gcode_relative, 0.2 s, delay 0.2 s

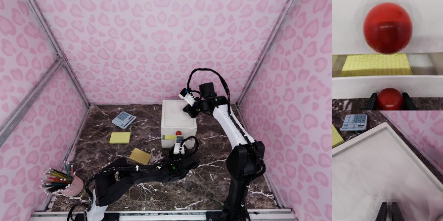R 489 -127 238, 46 55 -70, 79 -61 3, 8. L 327 -84 116, 91 -4 -42, -5 -100 -2, 31. Camera -78 -12 896, 65 -1 -76, -1 -100 0

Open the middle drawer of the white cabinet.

T1 G91 G1 X0.0 Y0.0 Z0.0 A0.0 B0.0 C0.0 S7.2
T2 G91 G1 X-20.1 Y0.9 Z0.4 A0.3 B3.2 C0.3 S24.6
